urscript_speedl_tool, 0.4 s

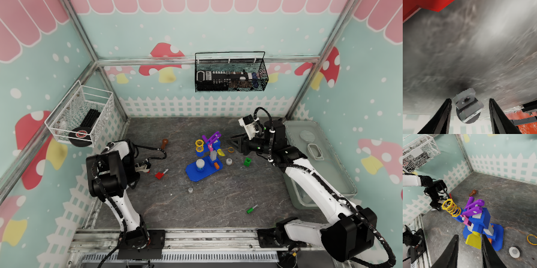R 131 592 443, -80 37 47, 60 39 70, 27. L -367 860 362, -14 94 -32, 70 -13 -70, 47. Camera 883, 0 78 63, 100 0 0

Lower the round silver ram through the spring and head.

speedl(in_tool([0.000, 0.000, 0.000, 0.00, 0.00, 0.00]), a=5) # right
rq_move(180) # right
speedl(in_tool([0.000, 0.002, 0.000, 0.00, 0.00, 0.00]), a=5) # left
rq_move(128) # left
